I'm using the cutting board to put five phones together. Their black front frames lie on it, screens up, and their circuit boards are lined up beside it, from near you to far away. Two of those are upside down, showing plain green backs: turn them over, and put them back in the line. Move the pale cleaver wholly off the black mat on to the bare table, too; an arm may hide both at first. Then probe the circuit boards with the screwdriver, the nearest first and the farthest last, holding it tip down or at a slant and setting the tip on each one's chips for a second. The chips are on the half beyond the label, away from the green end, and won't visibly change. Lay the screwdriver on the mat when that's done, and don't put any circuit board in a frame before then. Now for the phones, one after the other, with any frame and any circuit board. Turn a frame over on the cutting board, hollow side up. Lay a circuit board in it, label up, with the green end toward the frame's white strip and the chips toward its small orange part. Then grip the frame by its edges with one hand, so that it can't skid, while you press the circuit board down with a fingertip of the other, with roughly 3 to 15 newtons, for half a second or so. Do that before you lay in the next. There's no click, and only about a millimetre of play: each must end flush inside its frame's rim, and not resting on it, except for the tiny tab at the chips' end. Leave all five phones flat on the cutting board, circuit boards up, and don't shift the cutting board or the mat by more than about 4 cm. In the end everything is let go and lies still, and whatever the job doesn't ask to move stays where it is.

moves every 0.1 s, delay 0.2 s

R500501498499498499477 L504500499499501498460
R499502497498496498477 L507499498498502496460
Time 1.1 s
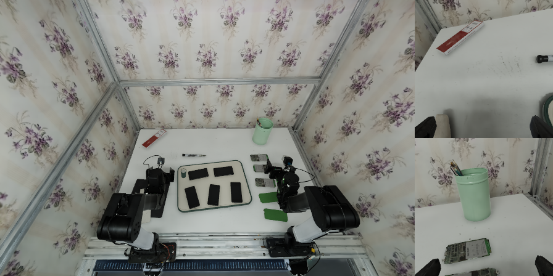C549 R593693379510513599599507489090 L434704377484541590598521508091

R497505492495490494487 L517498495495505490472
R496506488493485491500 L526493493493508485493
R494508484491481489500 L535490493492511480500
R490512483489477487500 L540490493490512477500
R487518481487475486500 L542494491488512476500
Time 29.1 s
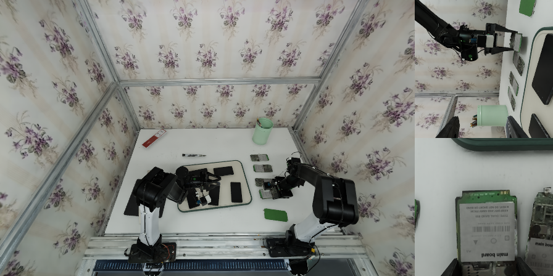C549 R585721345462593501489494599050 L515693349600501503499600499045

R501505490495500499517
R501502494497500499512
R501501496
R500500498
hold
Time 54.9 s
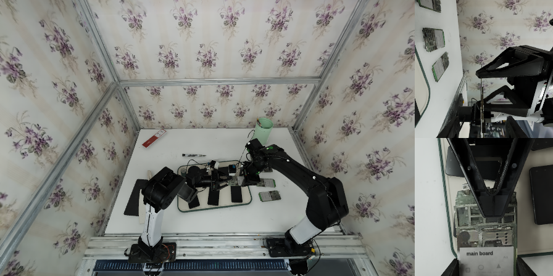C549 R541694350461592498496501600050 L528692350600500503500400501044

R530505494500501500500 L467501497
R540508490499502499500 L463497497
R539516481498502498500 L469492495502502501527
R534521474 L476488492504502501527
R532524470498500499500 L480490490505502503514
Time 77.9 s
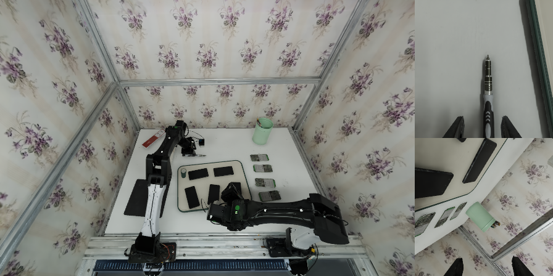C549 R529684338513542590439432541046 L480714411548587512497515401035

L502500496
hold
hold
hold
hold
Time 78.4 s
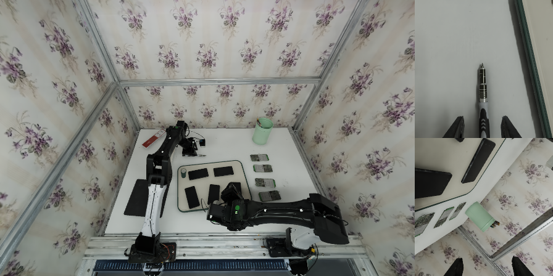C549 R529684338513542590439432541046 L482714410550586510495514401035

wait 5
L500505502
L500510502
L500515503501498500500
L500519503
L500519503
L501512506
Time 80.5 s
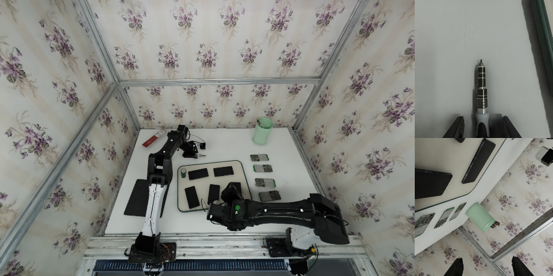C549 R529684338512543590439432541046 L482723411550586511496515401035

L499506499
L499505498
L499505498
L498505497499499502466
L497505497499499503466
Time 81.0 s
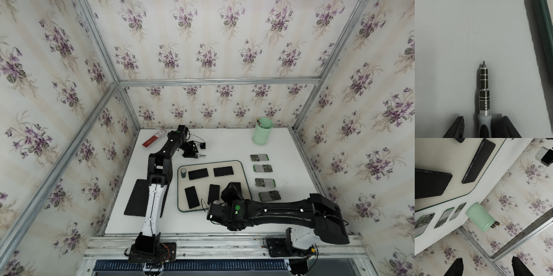C549 R529684338512543590439432541046 L483723412552585512497515401035

L496504498500499503486
L496504499499499503489
L496504499499499503489
L497503499499499503489
L497503499
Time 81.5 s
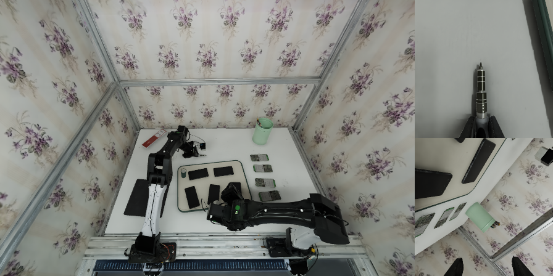C549 R529684338512543590439432541046 L483723411553584512498515401012

L497503499
L497503499
L497503499
L497503499
L497503499
L497503499
L497503499
L497503499
L497503499
L497503499
L497503499
L497503499
L497494499
L497486500
L497465500
L498444500
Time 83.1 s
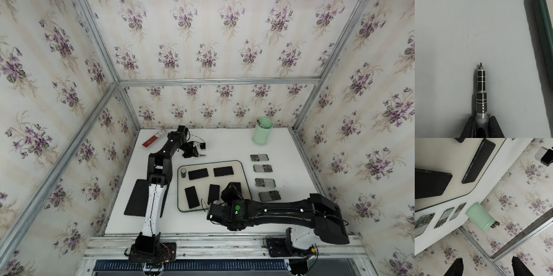C549 R529684338512543590439432541046 L482724411551585512498515401012

L502435501504500497490
L505436499506500495490
L509455490499496495490
L513459488495492495490
L520459486493486494490
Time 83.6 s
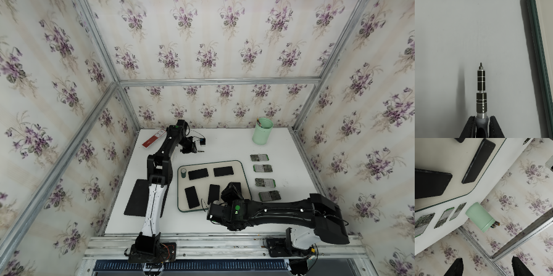C549 R529684338512543590439432541046 L480714410546588511500512401012

L524458486492482494490
L526458484492479494490
L526458483492477494490
L525459483492475493490
L525460487494474493490
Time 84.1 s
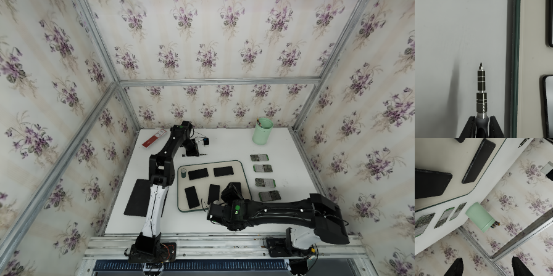C549 R529684338512543590439432541046 L485713403542591504518496402012

L525458490495473493490
L526456491495473493490
L526456491495473493490
L526458489494473493490
L526461487493473492490
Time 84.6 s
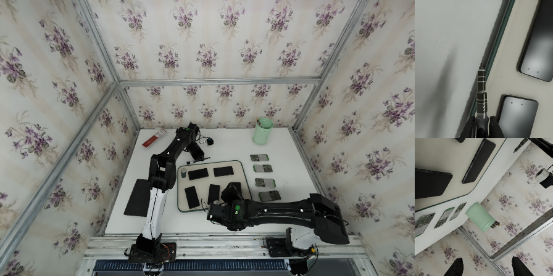C549 R529684338512543590439432541046 L493710393538592500550480416012

L526463487493473492490
L526464487493474492490
L526463487493474493490
L527463487494473493490
L527464486494473494490
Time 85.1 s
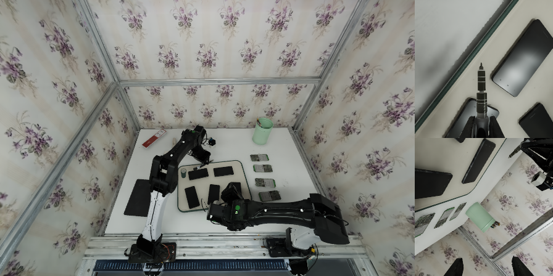C549 R529684338512543590439432541046 L499708384536593497574469440012

L526464485494472494490
L526463487495472494490
L525463486495471495490
L525462487495471495490
L526463486495471495490
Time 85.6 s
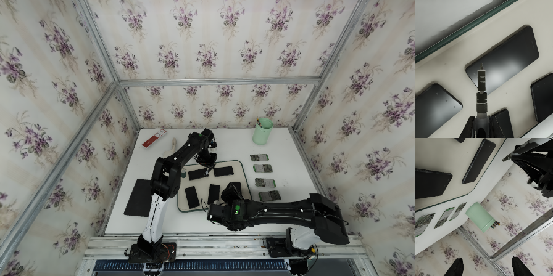C549 R529684338512543590439432541046 L507706376533594496590467471012

L525463485494472495490
L524464484494472496490
L523465482493472496490
L523464482493471496490
L523462481493471496490
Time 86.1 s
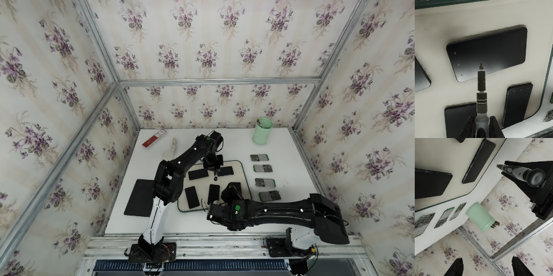C549 R529684338512543590439432541046 L514704370530595496595470502012

L524462481493471495490
L524462481493471495490
L524464484494473495490
L522465486495475494490
L519467490497480493490
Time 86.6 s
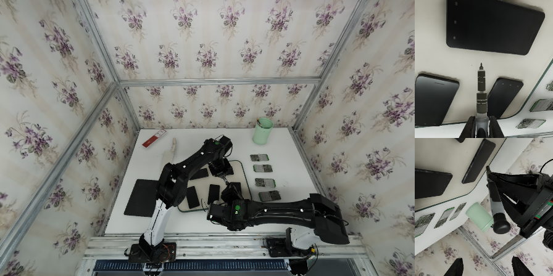C549 R529684338512543590439432541046 L521703360525596493589479540012

L514472494498485493490
L511475497500490493490
L509478499501493493490
L509481499502495492490
L510482498502497492490
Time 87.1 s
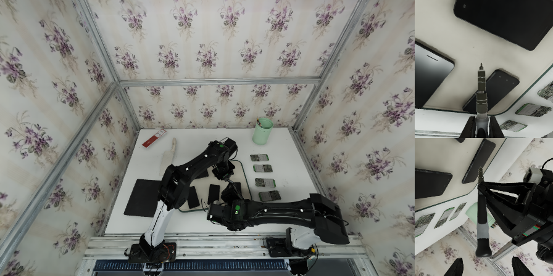C549 R529684338512543590439432541046 L524703357524597492581484557012

L512481499503497492490
L513476500504498491490
L512474501504499491490
L511472502504500491490
L510470502504500491490
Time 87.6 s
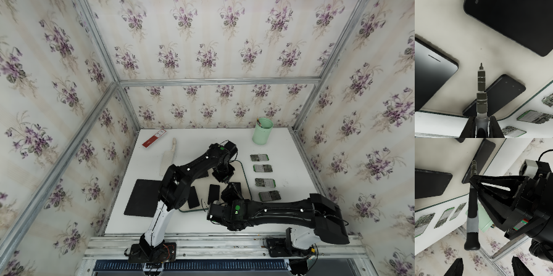C549 R529684338512543590439432541046 L524707356524597492578486560012

L510470502504500491490
L510471502504501491490
L509473501503501492490
L508481501502501494490
L506490501500501496490
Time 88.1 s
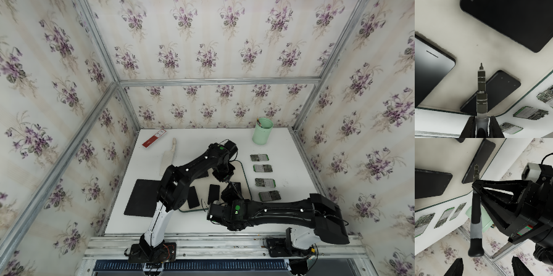C549 R529684338512543590439432541046 L525703356527596494578482561012

L504497501
hold
L500503500
L498504500
L498505500
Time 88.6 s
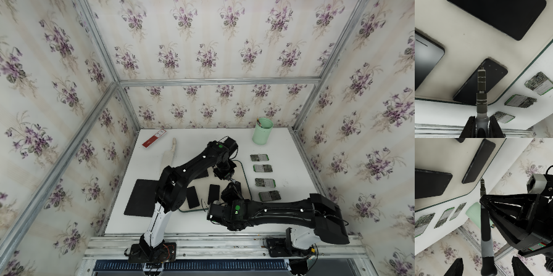C549 R529684338512543590439432541046 L527698356532595495577477560012

L498505500
L499505500
L499504500
L500504500
L499504500
R500502505 L500504500
R501504510 L500504500
R502506516 L500503500
R502506519
R499505518
R496504515
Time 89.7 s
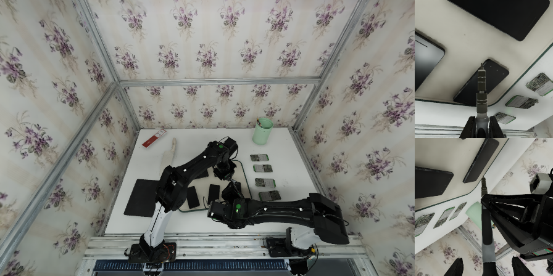C549 R531686341514542590438433541046 L527699356532595494577478560012

R495503513500498503500
R495501510
R495500509
R495500509
R497502510
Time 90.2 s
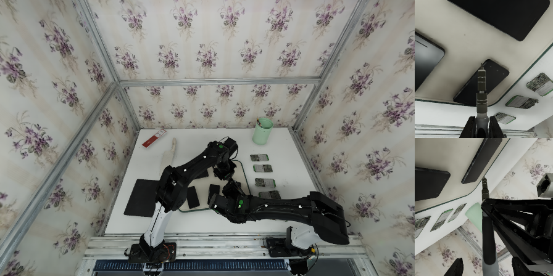C549 R531688346513542590438433541046 L527700356532595494577478560012

R498503510
R497501507
R496500505
R496499503
R497499502
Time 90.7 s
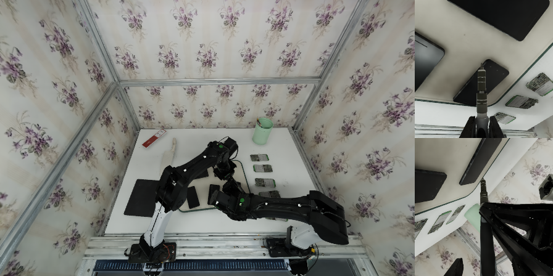C549 R531689348513542590438433541046 L527699356532595494577478560012

R497499502
R497499502
R497499502500500502460
R497499501500500502460
R498499501500500501475
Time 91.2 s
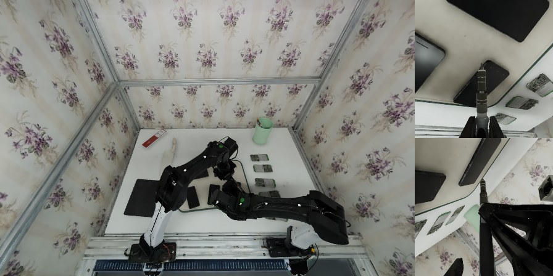C549 R531689349513543590438433541036 L527700356531595495577478560012

R498497501501501502486
R498498501501501502486
R498498501501501502486
R498498501
R498498501
R498498501
R498498501
R498498501
R498498501
R498498501
R498498501
R498498501
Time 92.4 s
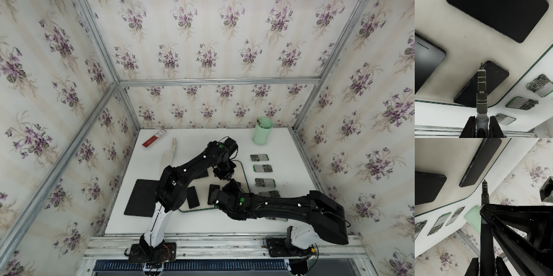C549 R531690349513543589438433541016 L526699356531595495577478560012

R498498501
R499498501
R499498501
R499498501
R499498501 L501500499500500500535
R499498501 L501500499500500500535
L500500499500500500526
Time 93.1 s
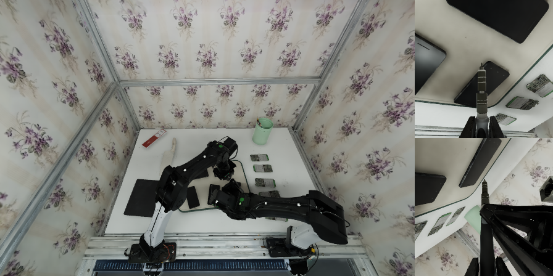C549 R531689349512543589439432541016 L526699356531595494577478560019

R506504498499499494490 L497501502
R508506497498498492490 L496502503502499502500
R508507497498498492490 L496502503502499502500
R508507497498498492490 L495500503502499502500
R507506497498499494490 L495498502
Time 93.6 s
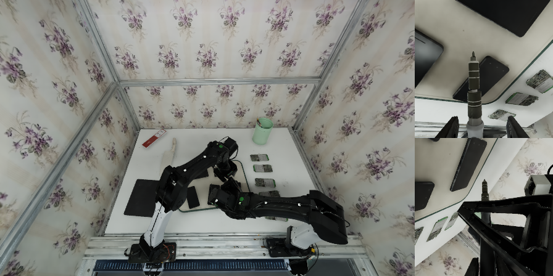C549 R529688350511542590443428540016 L527699355533594493577478559046

R505503498498499496490 L491483502
R503501499 L486469502
L487466503
R505499497498501500490 L479462506503502501500
R508498496496501500490 L468463506504504502500
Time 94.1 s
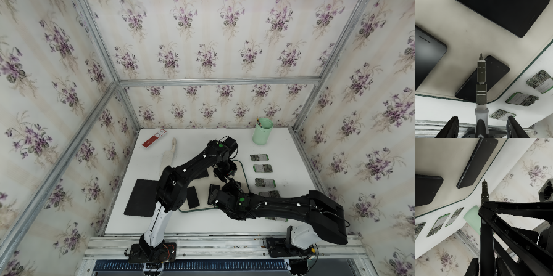C549 R531689349512543590438433541016 L527695356532595494577478560046

R510498495495502500490 L464463507504506502500
R516496492491503501490 L457470508506510502500
R521495488487503501490 L454478509508514503500
R525492485484504501490 L450487508509516504500
R517492488488503502490 L461493505507514503500
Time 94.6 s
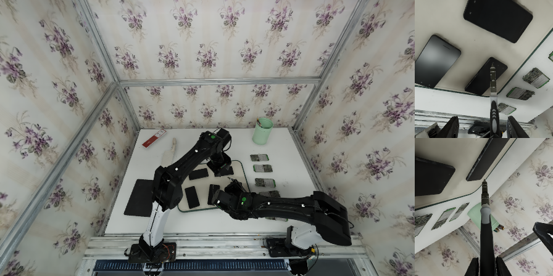C549 R537689347516548586436439546016 L516686360531595495581477555046

R519495487486504501490 L461497506507515504500
R523499484484504499490 L460498508508516503500
R528497482482505499490 L453498509510518504500
R521496485485504500490 L461495509509515503500
R522496484485504500490 L462493511511516502500
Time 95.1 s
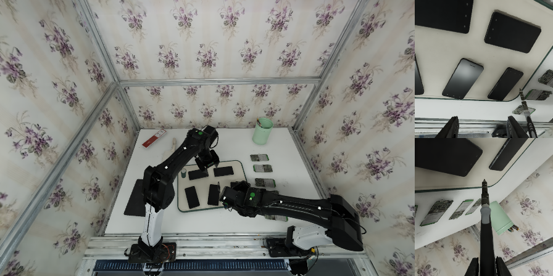C549 R545686343520558579437447556016 L502687362526596495588478542046

R524498482483504499490 L462495512511517502500
R529498480481505499490 L456498512511518503500
R522497483484504500490 L463496512510515503500
R522498482484503499490 L463496513511516503500
R523499480482503498490 L463496513511518503500
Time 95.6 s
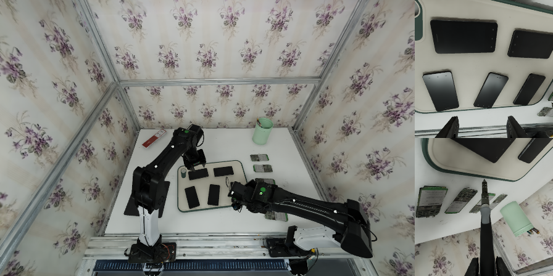C549 R555684338526570567439458568016 L486687365523597499594479526046

R528499478481503497490 L456497513511519503500
R522498481484502498490 L463496512510515503500
R522499480483502498490 L462496512511516503500
R524500480482502498490 L463496512511518503500
R528501478480503497490 L458496513512520503500
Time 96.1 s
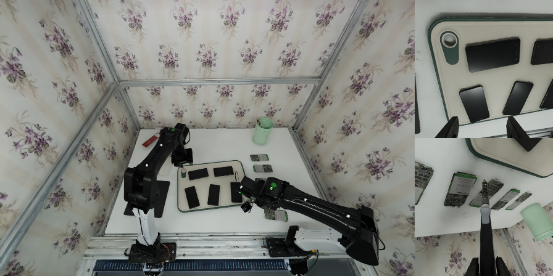C549 R566684333532579552443472577016 L470689370520598503598480509046

R521500480483501498490 L464495512510516503500
R518505480483500498490 L463496512511516504500
R517510481483500498490 L463496512511518504500
R521515480483501498490 L457497513512519504500
R517515481485501498490 L463496512510515503500
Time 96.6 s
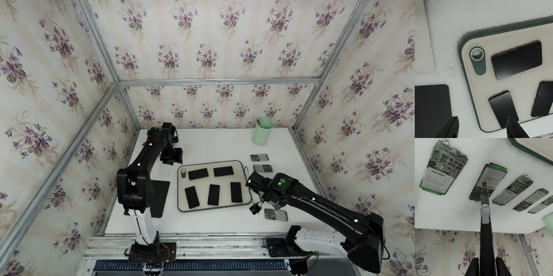C549 R574684329536585539446486583016 L458690374518598507598482492046

R511515484487500499490 L463496512511516504500
R505514487490499500490 L464497512511518504500
R504516489491499500490 L459498514511520504500
R501513491493499501490 L465498512510516503500
R499508494494500502490 L464499513509516503500
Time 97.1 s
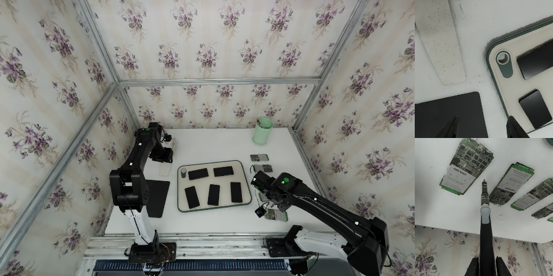C549 R581689325540588528447497585016 L442690378517598514596487473046

R497505495496500502490 L465501515510518503500
R497504495496500502490 L461502518510520503500
R497504494496500502490 L468501518509516502500
R498503494496500501490 L471500518509515502500
R498503494496500501490 L476499516509515502500
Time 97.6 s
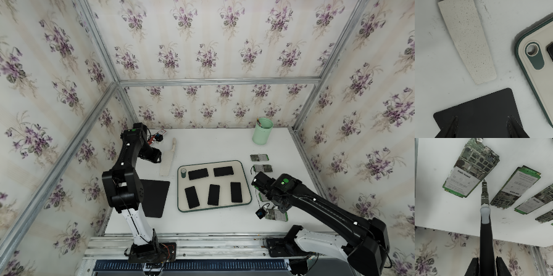C549 R581691324539588527447498585016 L426691380515597518591494458046

R499502496497500500490 L478499515509514501500
R500501496 L484499513507510500500
R501501497 L490499511506507500500
R502500498 L496498510505506499500
L499497510505504499500
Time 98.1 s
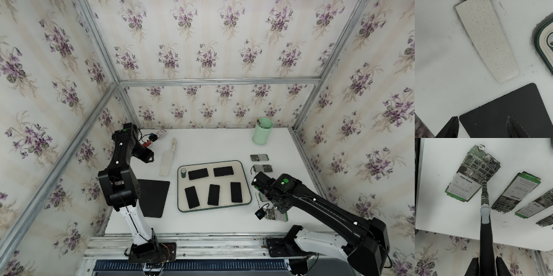C549 R580691323537589525447499585016 L419692383515597521585498448046

R501506500 L499497509504503499500
R500510500 L498498509504502499500
R500512501 L498498509504502499500
R498511503 L498498507503502499500
R496509505502500502490 L498499505
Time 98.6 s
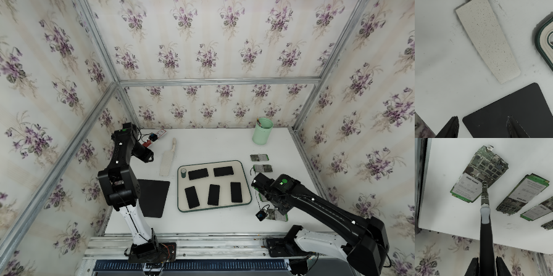C549 R582694322540589522447503585016 L419691384516596523584499446046

R496509505503500502490 L499499502
R496509505503500502490
R496510505502500502490
R496507505503500502490
R496505505503500502490
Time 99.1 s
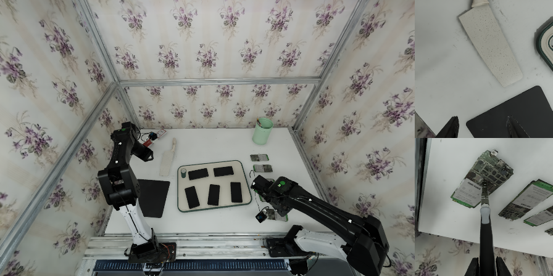C549 R582697322540589521447503585016 L418691385517595524583499444046

R496505505503500502490
R496505505503500502490
R496505505503500502490
R496505505503500502490
R496505505502500502490
R496505505502500502490
R495505506502500502490
R495505505502500502490
R495505505502500502490
R496505505502500502490
R495505506502500502490
R495505505502500502490
R495505505502500502490
R496505505502500502490
R496505505502500502490
R495505505502500502490
R495505505502500502490
R495505505502500502490
R495505505502500502490
R496505505502500502490
R496501505502500502490
R496496505502500502490
R495496505502500502490
R495496505502500502490
R495496505502500502490
R495496505502500502490
R495487505502500502490
R496477505502500502490
R499465507502502501490
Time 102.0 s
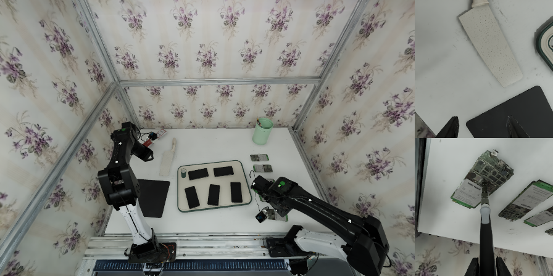C549 R582697322540589522447503585016 L418691385517595524583499444046

R506459506
R515471515499506496490
R523484524498510494490
R523496523498509493490
R522500529500508493490
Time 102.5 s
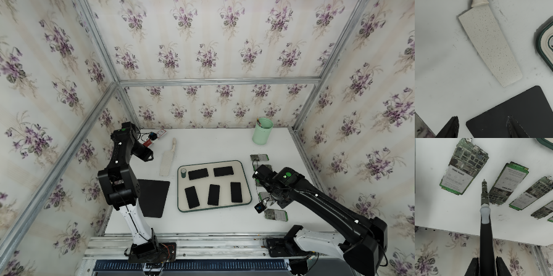C549 R582685329539590522454498589016 L419691385517595524583499444046

R520500535503508495490
R520500541504509495490
R517505538504508495490
R514508532504505496490
R510506522504503497490
